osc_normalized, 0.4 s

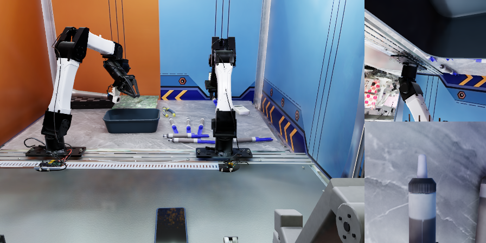R 541 -313 80, 44 6 -90, 12 -99 0, 18. L 264 51 164, -42 -65 -64, 90 -42 -16, 24. Camera -976 -165 491, 94 1 -34, 1 -100 0

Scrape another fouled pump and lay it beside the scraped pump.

[0.079, -0.082, -0.139, -0.004, 0.022, -0.075, 1.00, 0.007, 0.018, -0.016, 0.005, 0.004, -0.005, 1.00]
